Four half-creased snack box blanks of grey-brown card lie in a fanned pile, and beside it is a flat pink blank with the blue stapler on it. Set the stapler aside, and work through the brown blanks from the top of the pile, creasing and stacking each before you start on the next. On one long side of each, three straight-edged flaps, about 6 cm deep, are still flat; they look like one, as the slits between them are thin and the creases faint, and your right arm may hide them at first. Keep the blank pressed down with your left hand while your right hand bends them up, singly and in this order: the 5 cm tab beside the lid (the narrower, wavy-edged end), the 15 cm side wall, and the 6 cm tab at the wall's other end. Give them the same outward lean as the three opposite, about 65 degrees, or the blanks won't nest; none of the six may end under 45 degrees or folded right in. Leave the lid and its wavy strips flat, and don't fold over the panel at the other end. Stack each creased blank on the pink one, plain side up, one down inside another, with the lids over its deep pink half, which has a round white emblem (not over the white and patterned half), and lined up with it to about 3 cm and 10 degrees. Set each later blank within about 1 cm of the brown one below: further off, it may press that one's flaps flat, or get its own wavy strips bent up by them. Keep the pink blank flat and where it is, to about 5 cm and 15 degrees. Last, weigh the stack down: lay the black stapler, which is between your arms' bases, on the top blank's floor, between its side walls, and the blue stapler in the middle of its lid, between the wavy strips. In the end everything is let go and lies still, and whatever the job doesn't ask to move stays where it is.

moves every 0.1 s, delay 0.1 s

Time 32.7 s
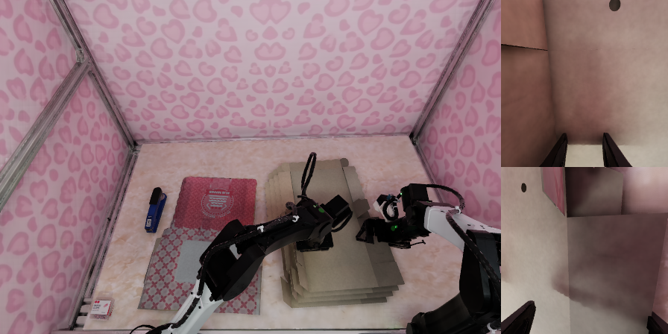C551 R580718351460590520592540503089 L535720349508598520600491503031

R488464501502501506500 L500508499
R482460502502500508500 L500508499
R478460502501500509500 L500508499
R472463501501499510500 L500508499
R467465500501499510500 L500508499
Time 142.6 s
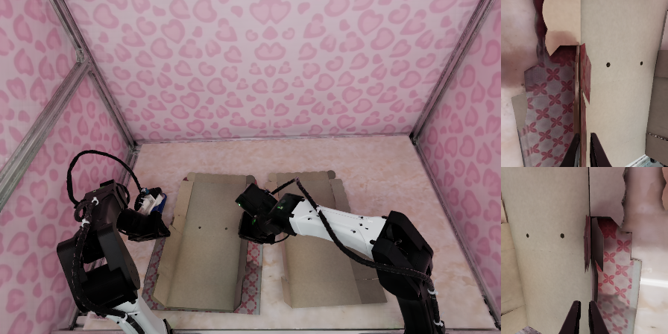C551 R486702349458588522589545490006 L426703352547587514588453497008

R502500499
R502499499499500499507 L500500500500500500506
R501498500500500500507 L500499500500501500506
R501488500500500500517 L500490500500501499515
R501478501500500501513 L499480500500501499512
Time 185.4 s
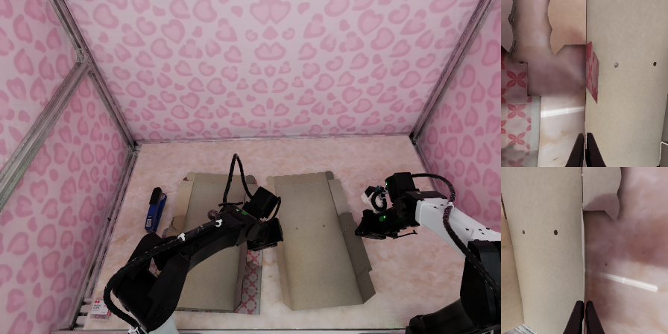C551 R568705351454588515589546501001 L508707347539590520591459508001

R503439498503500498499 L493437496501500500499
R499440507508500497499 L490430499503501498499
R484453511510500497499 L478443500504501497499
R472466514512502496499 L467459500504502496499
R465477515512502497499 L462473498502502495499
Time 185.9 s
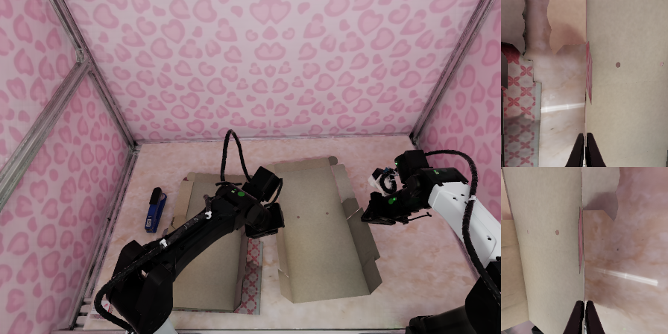C551 R567686352455588516589546501001 L507690348539590519591459507001

R462482515511504498499 L460481498502503495499
R460482515511504499499 L459487499502503495499
R459482515511504500499 L459490498502503496499
R457482515511504501499 L458491497501503496499
R456484515510504501499 L457492497501502497499
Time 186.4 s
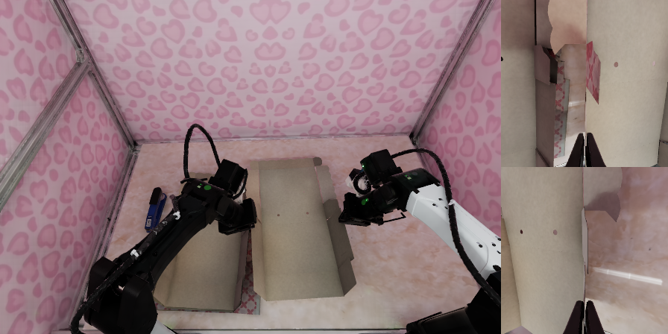C551 R550684350458589517590543499001 L489685348542589517590457505001

R455486515510504501499 L457494495500502497499
R454487514509503501499 L457494495500502497499
R454487513509504501499 L456494494500502497499
R455486513509503501499 L458495494
R454486512509503501499 L458494494
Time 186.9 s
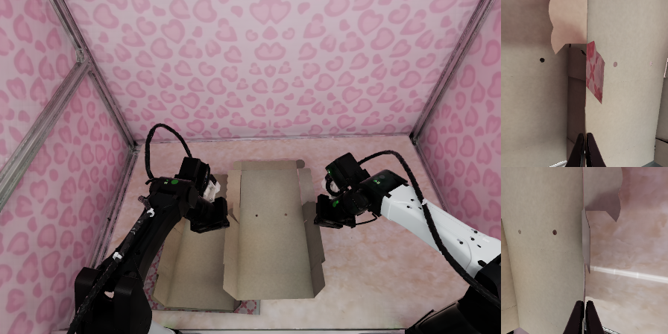C551 R533684349459589517590543496001 L472684349545588514589454504001

R453486511509503501499 L458494495501502499499
R455487511508504501499 L459494495
R455488510508504501499 L459493497
R454488511508505501499 L459493499502503499499
R457489511508505500499 L461492501502503499499
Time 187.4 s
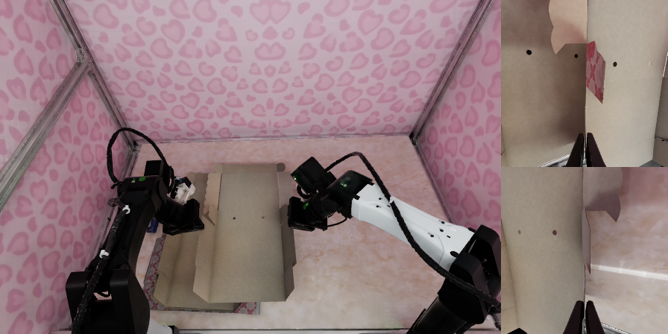C551 R517684347459590516591542495001 L456684348546588513588453504001

R456489510508505501499 L460492502503503499499
R456489509507505501499 L460492503503503499499
R456489508507505501499 L461492503504503500499
R455491508507505502499 L461496507506503501499
R455493508507505504499 L462499511508504502499
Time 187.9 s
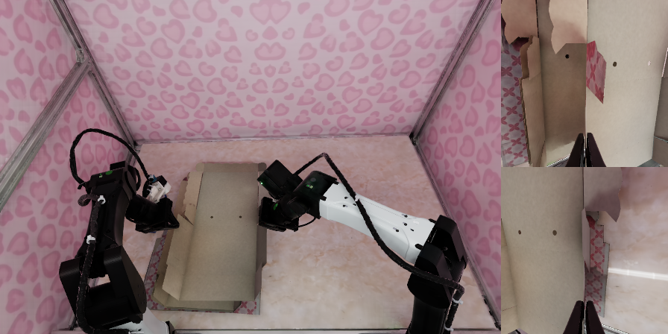C551 R498684348460590518591542493001 L437684349547587512588452502001

R453494509507505505499 L461502515509504503499
R461504510507504507499 L470513518510503504499
R470511511507503508499 L480520519511502505499
R479512510506502508499 L489520518511502505499
R486514506504502506499 L495518512508501503499
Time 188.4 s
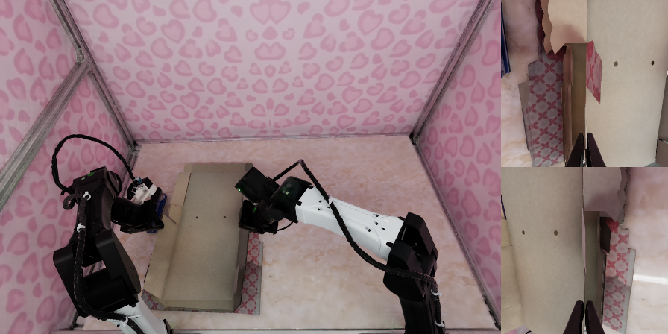C551 R487688349459589521590544492001 L426691352546588513588453499001

R489513504503502504499 L497514509506501502499
R492514502502501503499 L499511506505501502499
R493512502501501502499 L500509504504501501499
R494512501 L500508503503500501499
R495510502501501501499 L500507503503501501499
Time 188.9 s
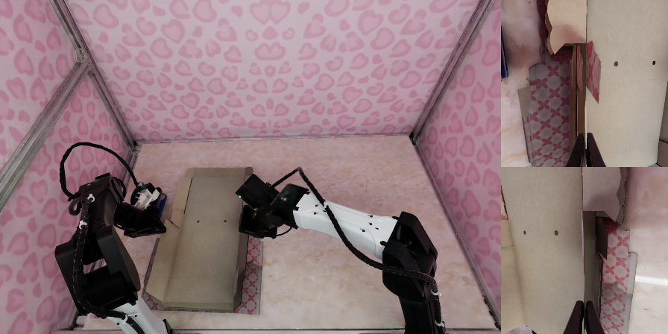C551 R487694349459589521589544491001 L426697352546588513588453498001

R496510502 L501506502503501501499
R496509502 L501505502503501501499
R497510502502501501499 L501505502503500501499
R497509502501501500499 L501505501
R497506502 L501504502
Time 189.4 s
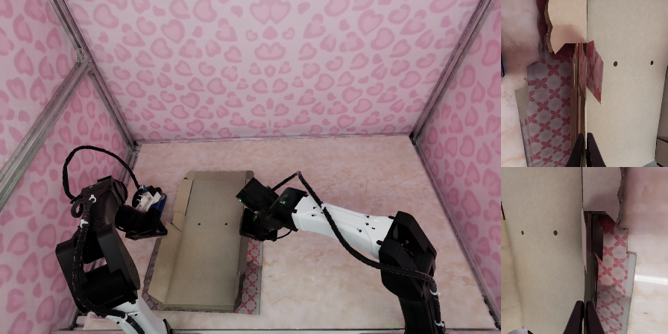C551 R487697349459589520590543491001 L426700351547588512588453499001

R497505502 L500501503503500501499
R497503502 L500499503503501501499
R497503502 L500499503503501501499
R497502502 L500498503503501501499
R497503502 L500498503503501501499
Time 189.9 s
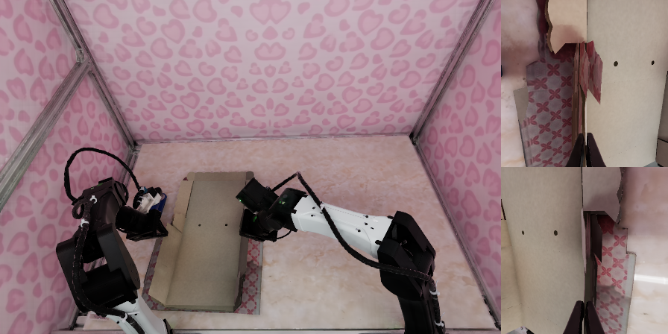C551 R487698349460589520590543491001 L426701351547588512588453499001

R497502502 L500498503503500501499
R497502502 L500498503503500501499
R497501502 L500498502
R497500501 L500497502
R497499501 L500496501
R498499501 L500496501
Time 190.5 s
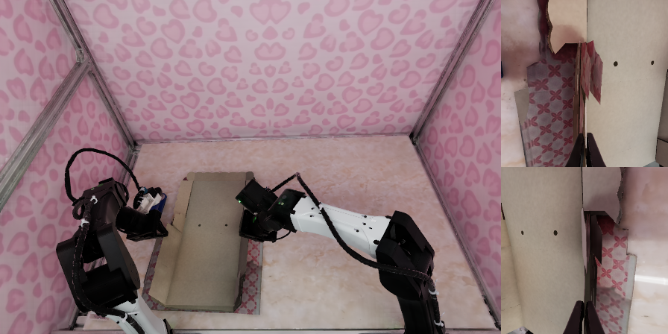C551 R487699349460589520590543491001 L426701352547588512588453499001

R498499500 L500496501
L501497500
L501498500
L501498500
hold
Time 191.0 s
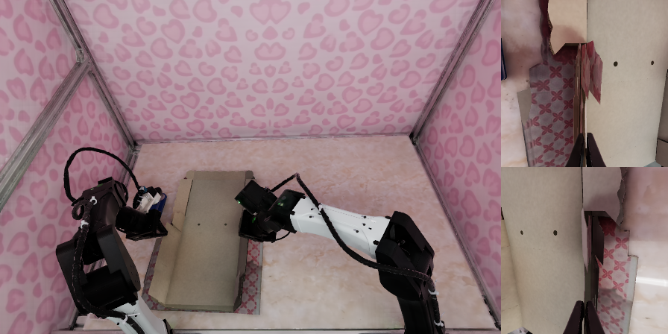C551 R486699349460589521590543491001 L425701352546588513589454498001

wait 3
R500502501 L501503501
R500506501 L501506501
R500506501 L501506500
R500505500 L501506499
R500502499 L501504498
R500501497 L501503496
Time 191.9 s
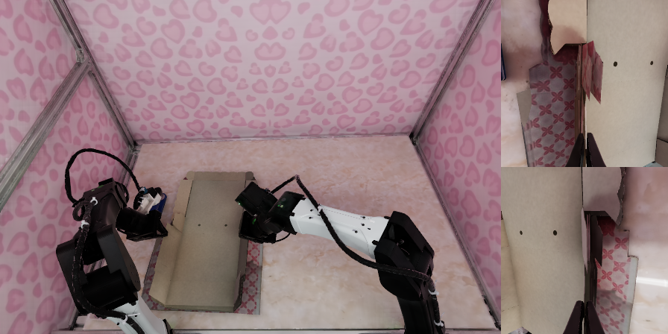C551 R486700349459589521590543491001 L426702352545588514589454498001

R500500498500501500514 L501502497500500499514
R499499499500501501507 L501501498500501499508
R499497500
R501498500
R503499500
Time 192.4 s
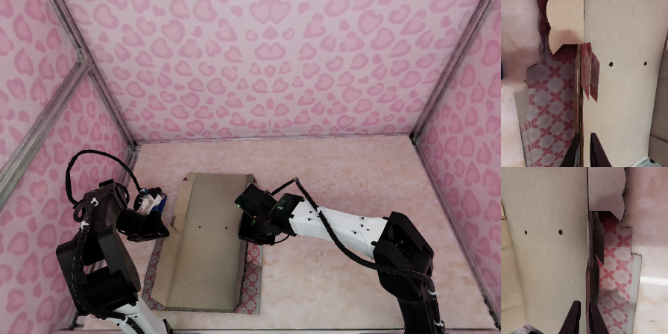C551 R485701348458589521589544490007 L426702351546588514589454498008

R503499500
R503498499 L500501499
R502497500 L500501499
R502497500
R502497500
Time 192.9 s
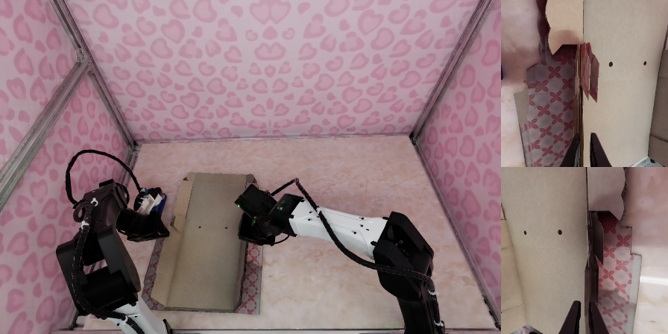C551 R485702348459589521589544489007 L426702351546588514589454497008

R502497500
R502497500
R502497500501499499507 L499501499500499500506
R502496500501500500507 L499500500500499500506
R502487500501500500516 L499491500500500500515
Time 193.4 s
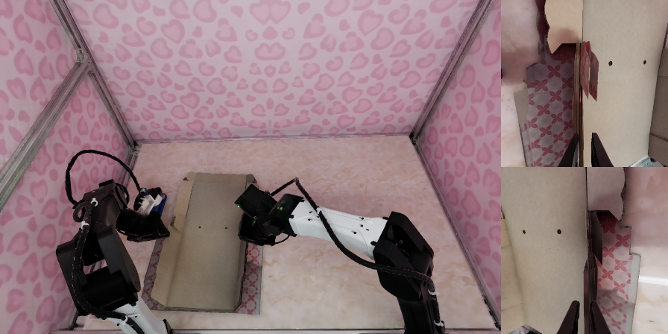C551 R486702348459589520589544490011 L426702351546588514589454497011

R503477501501500500513 L498481500500500500512
R506454501501500501513 L494459501500500500513
R506433502502500502507 L490439504501500501507
R505442502502500502500 L492450502
R505463500 L499473495
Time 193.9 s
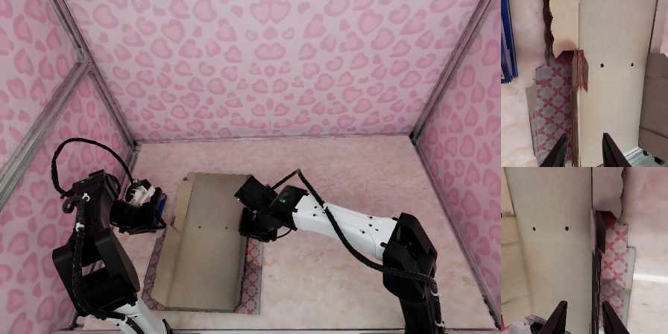C551 R487690347459589521590544491030 L423690353545588516589455497031

R506490498 L504495490496501498500
R505503499498501497500 L503499493497500499500
R501502501 L501499497
R499501503
R498500503
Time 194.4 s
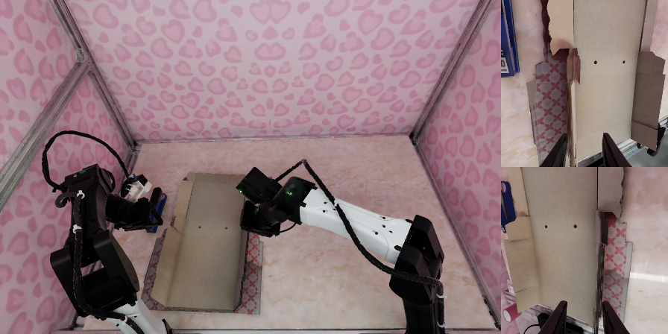C551 R488684346459589520590543492031 L423686352546588514589454497031

R498500503
R498501503
R499502503
R499503502
R499504501
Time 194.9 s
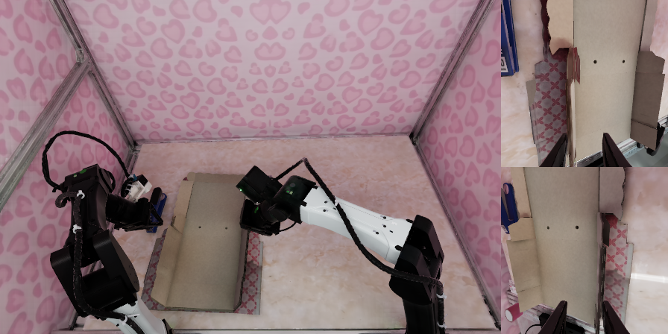C551 R488683347459589521589544491031 L423686352546588514589454497031

R499503501
R499502501
hold
hold
hold
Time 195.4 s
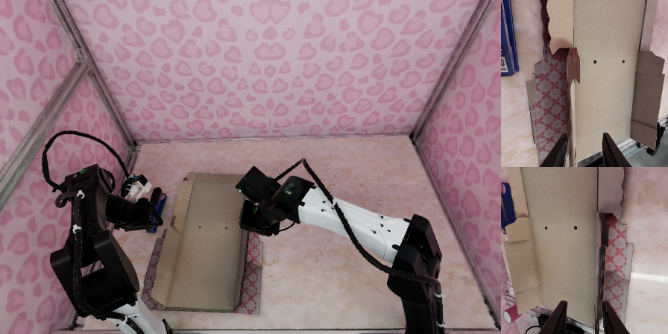C551 R488685347459589520590543491031 L423686352546588514589454497031

hold
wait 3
R514500501501499498500 L514501495500505502500
R528500502502498496500 L528502490501509503500
R541501503502497494500 L539501486502513505500
R536497500502497495500 L529500491502510505500
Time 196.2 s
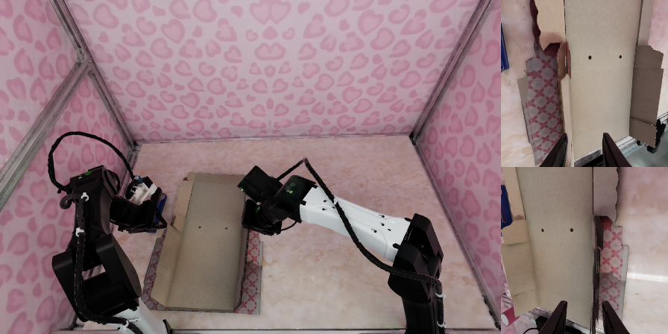C551 R491686348462590521591541490031 L429686349546588511589454493031

R536492499504496496500 L525501493503509506508
R539493497504495495500 L527505492502509506508
R546497495503494493500 L534506489502511507500
R535496496503495494500 L526503493502509506500
R538497497503495493500 L524502495503508506505
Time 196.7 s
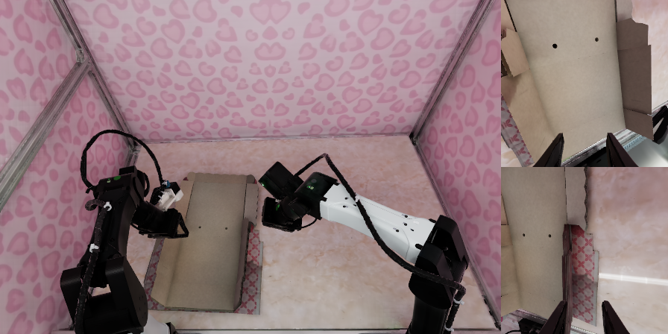C551 R503686350465591523593537493031 L442686343543590506589459479038

R541500496502494493500 L526504494502509506505
R548502494502494491500 L535506490502511507500
R539500494501495493500 L527504494502509506500
R538499494502495493505 L524503495503507506500
R540501494502494492505 L526504494503508506500
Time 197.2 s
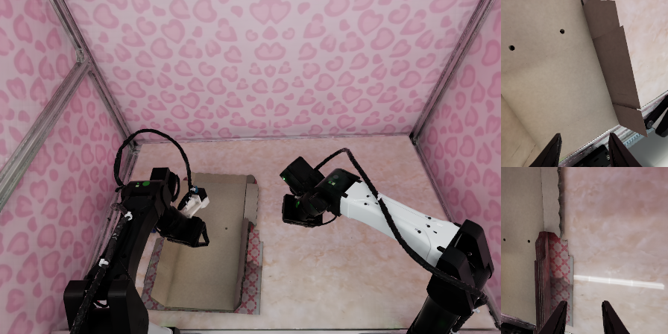C551 R517685353471592525595531496031 L456686338538592501586465464043

R547503493501494491500 L534505490503511507500
R538501493501495493500 L526504494502508505500
R538501493501494493500 L524504494503507506508
R540502492501494492500 L526505492503507506508
R546503492501493491500 L534505487504510507500
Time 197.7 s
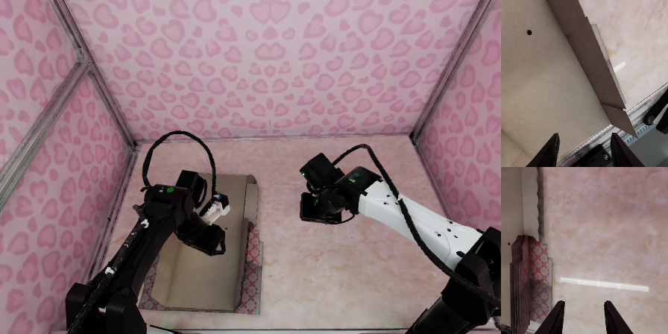C551 R531684354477593528597524500035 L468687332532595498582471451048

R538503492500495492500 L525504492503507505500
R537502492500494492500 L523505492504506506505
R539504491500494492500 L524506490504507506505
R545505490500493491500 L532506483504510507500
R537504490500495492500 L524505490504507505500
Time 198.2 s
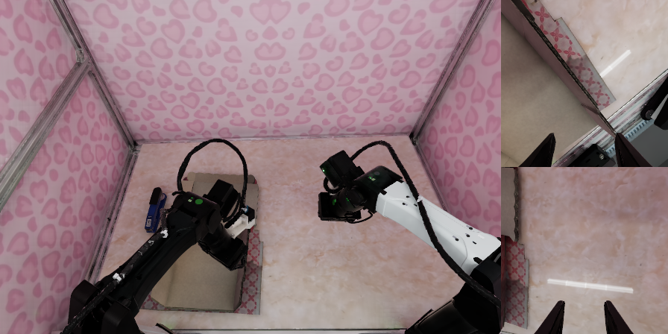C551 R545684355483594530599517503035 L481688324525597495575477438055

R535503491500494492500 L522505490504506505500
R537505491500493492500 L524507488504507505500
R544506491499493491500 L531508480504510506500
R536505490499495493500 L524508487503507505500
R533504490500493493500 L522509488503505506508
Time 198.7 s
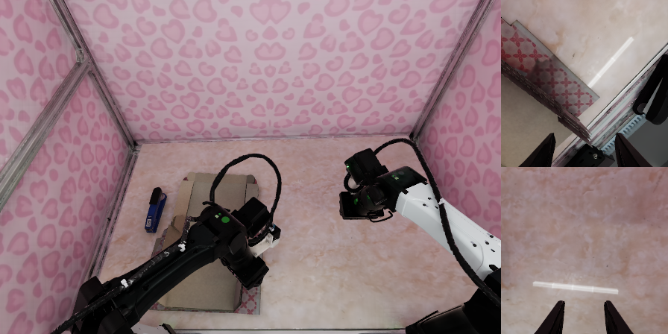C551 R560684357490594532599509505035 L491689314519598494565483426055

R535505490500493492500 L524509486504506506508
R541505491500493492500 L531509478505509506500
R532504492500494493500 L525506486504507504500
R516504491499494496500 L525505488505505503500
R504505490498494497500 L527504486505506503500
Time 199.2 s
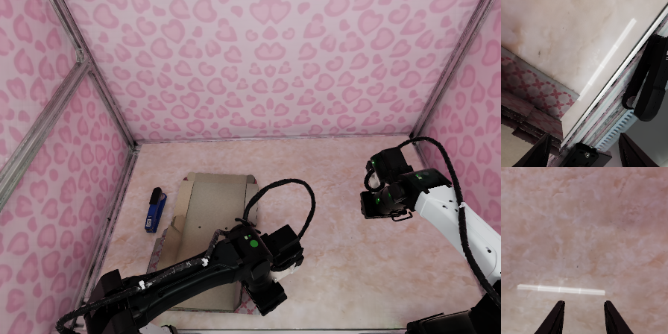C551 R573684358496594534600501508035 L498692303511599493556488418062

R500506489498495499500 L533505478505509503500
R500505489498497499500 L528504485504506502500
R500506489498497499500 L526504485505505502508
R500503492 L528504482505507502508
R499502494 L532505476505509503500
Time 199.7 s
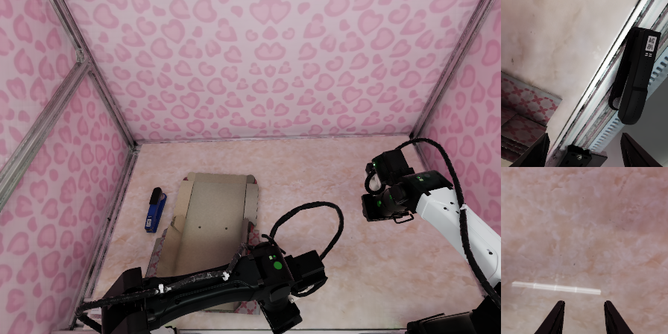C551 R574685356497594533599499511035 L506694294505600494546492412068

R499501496 L527505482504507502500
R499501497 L522504487504505502500
L519503489504504502500
L520503490504504502500
L517504489503504503500
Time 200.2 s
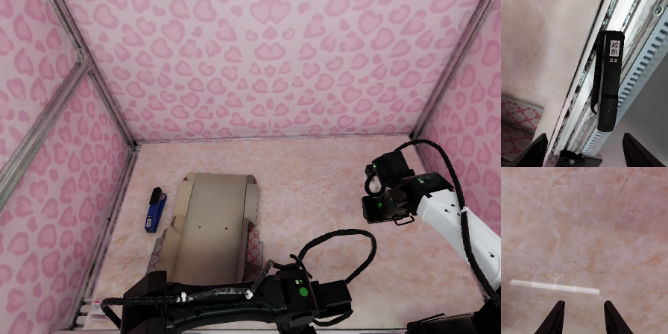C551 R574685355497594533599499513035 L514696285502600496536495407070

L514504492503503503500
L512503494503502502500
L511502495503502502500
L510502496503502502500
L511503496503502502500
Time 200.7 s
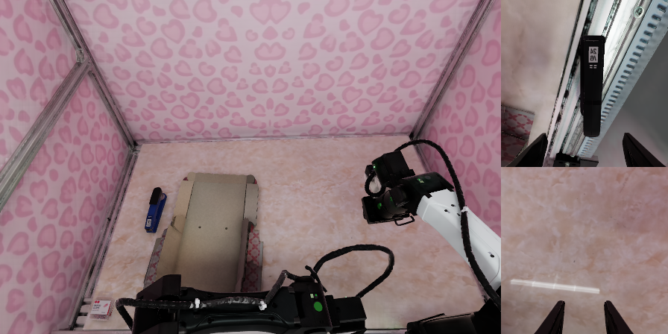C551 R574685355497594533599499513035 L518696280500600496532496405070

L510504496503502502500
L509503497503502502500
L507502500503501502500
L506502502503501501500
L505502503
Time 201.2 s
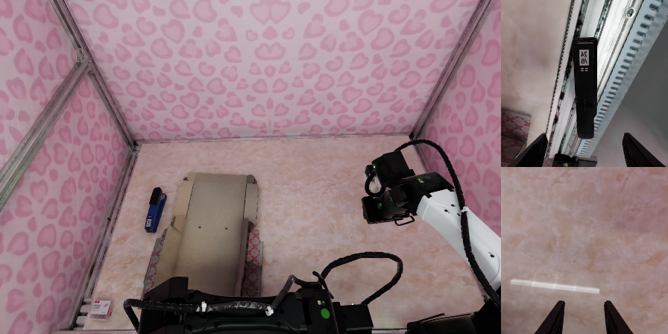C551 R574685355497594533599499513035 L519697278499600496530497405070

L505502502
L505502502
L505502502
L503501501
hold
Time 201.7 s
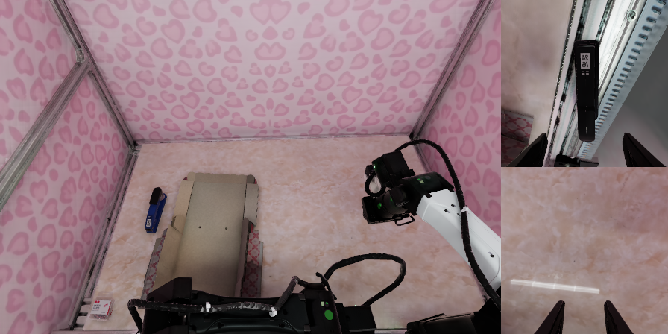C551 R574685355497594533599499513035 L520697279498600498530499404070

hold
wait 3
L500515499
L499529498
L498532498
L498534498
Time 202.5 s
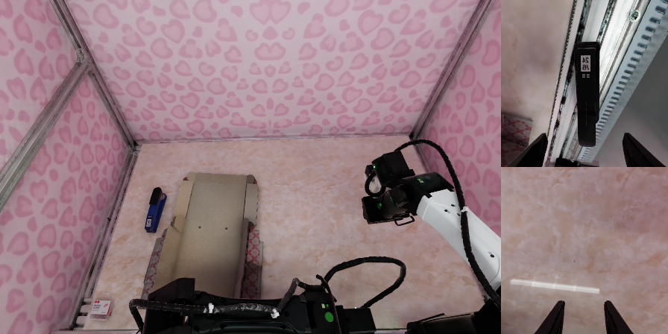C551 R574685355497594533599499513035 L520699279499600499530500404070

L502530499
L501529499
L501525499
L501522499500499499487
L501519499500499499487
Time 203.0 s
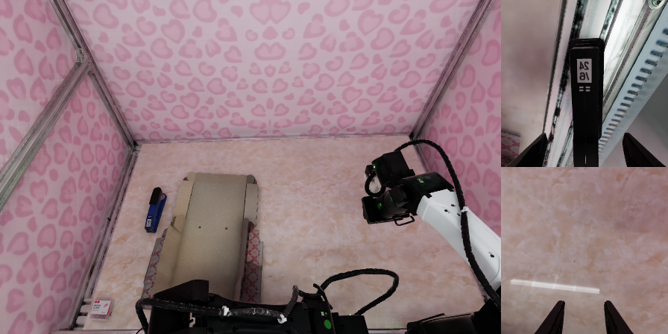C551 R574685355497594533599499513035 L519709278497600499529500404070

L499518499500500500493
L497517500
L497517500
L496517500
L496516500
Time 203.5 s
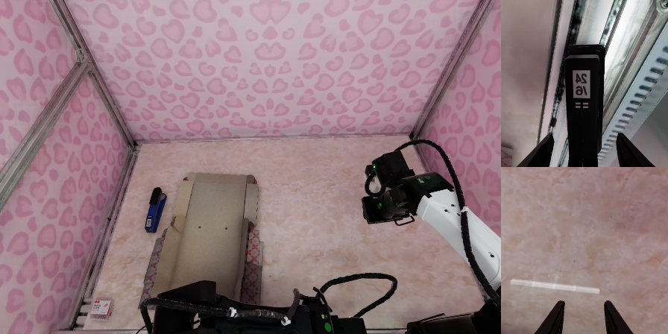C551 R574685355497594533599499513035 L520714278498600499530500405058

L496513500
L496510500
L496508500
L495508500
L494508500
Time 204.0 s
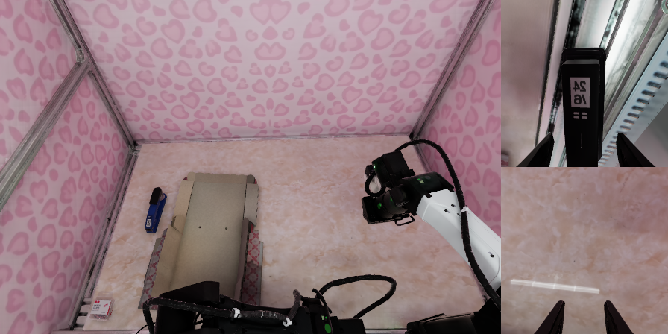C551 R574685355497594533599499513035 L521716278499600499530500405058

L494508500
L495506500
L498503500
hold
hold
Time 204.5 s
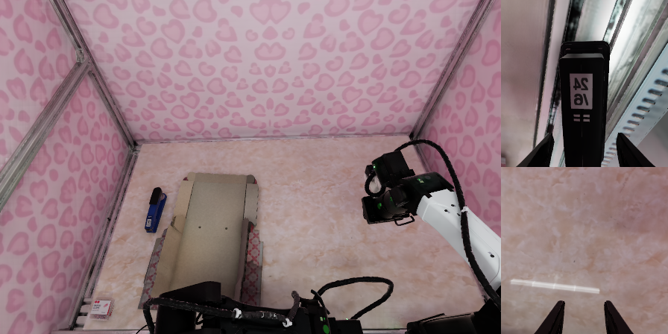C551 R574685355497594533599499513035 L519718278498600499530500405058

hold
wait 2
L500500500500500500494
L499500500500500500494
L500500500500500500488
L500500500500500500488
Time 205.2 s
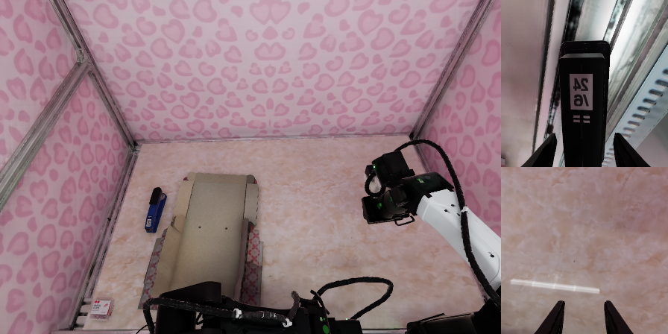C551 R574685355497594533599499513035 L519718278498600499530500405052

L500499500500500500488
L501499500500500500488
L500499500500500500488
L501499500500500499488
L501499500500500500488
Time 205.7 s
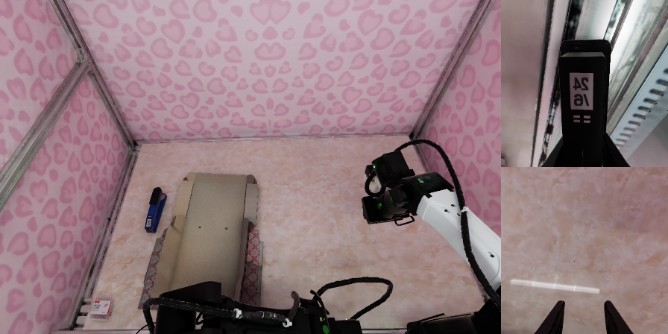C551 R574685355497594533599499513035 L519718278497600499530500405027

L500499500500500500488
L501499500500500500494
L500499500500500500494
L500482500500499500494
L500465500500499500504
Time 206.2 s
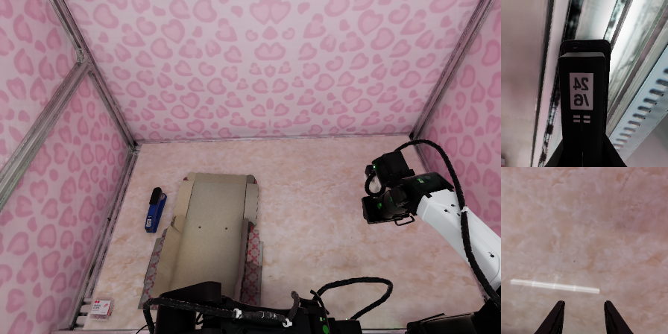C551 R574685355497594533599499513035 L519718278497600499530500405025

L502442500500498499500
L504424500500497497500
L491422510500494496500
L475429519500492498500
L460453526499492501500
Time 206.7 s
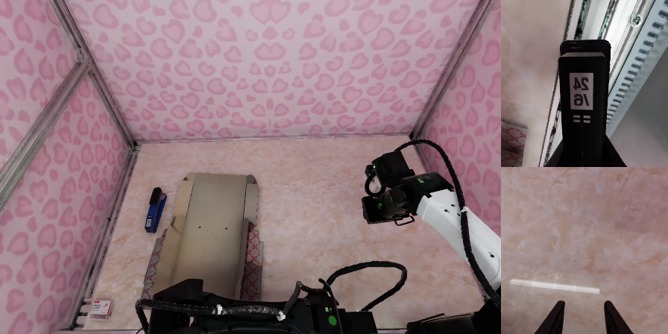C551 R574685355497594533599499513035 L521700279499600499531500405025

L457472530499492502500
L459485529499494501500
L469491519
L471492519500498499500
L472492522500498498500
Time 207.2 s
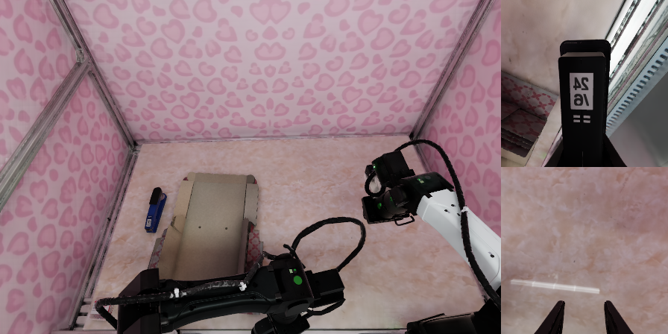C551 R574685355497594533599499513035 L508693290496600498542500409025

L467492526500497497500
L476491521501498497500
L476491520501499497500
L474493521501499497500
L467494526500497498500
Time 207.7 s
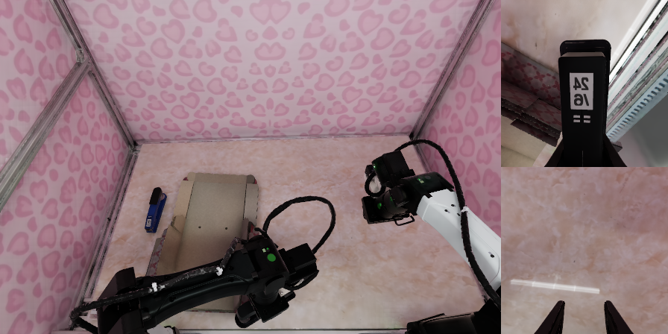C551 R574685355497594533599499513035 L496692300496600498547500412025

L475493520500498497500
L477492519501500497500
L474493520500500498500
L468494525500498498500
L475494519
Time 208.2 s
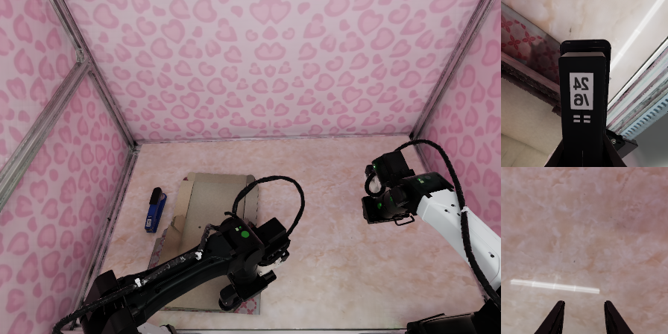C551 R574685355497594533599499513035 L485692311497600498554500416025

L476494517500500498500
L475494519501501498500
L468493524501498497500
L476493518
L477493518501500498500
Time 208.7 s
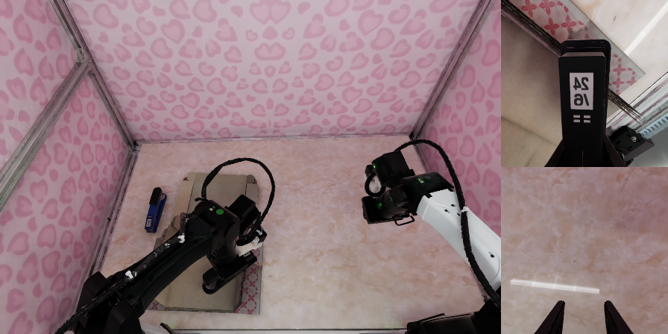C551 R574685355497594533599499513035 L473692321497600497560500420025

L477493520501501498500
L471493526501499498500
L479493522
L482497524502500497500
L481501526503500497500
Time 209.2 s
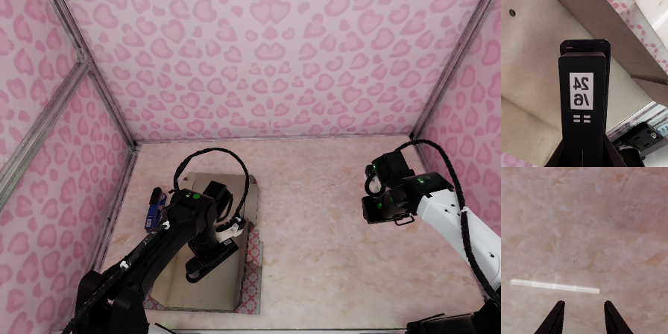C551 R574685355497594533599499513035 L462693328497600495563498423025

L480503529503498497500
L488515524504499497500
L498523516505501497500
L503526510505501497500
L503526507503500497500
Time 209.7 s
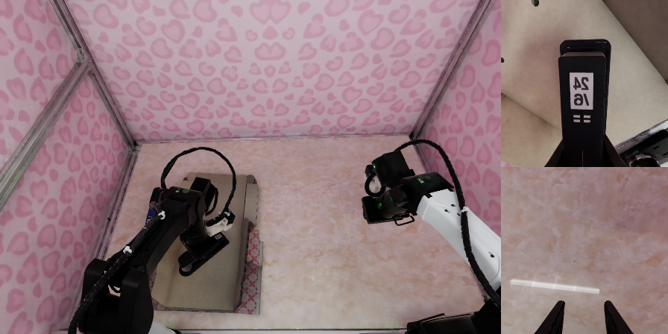C551 R574685355497594533599499513035 L455700334497600495566498425025

L504521508504500497500
L505517510504500497500
L504513508504500497500
L504511507503500498500
L504509506503500498500
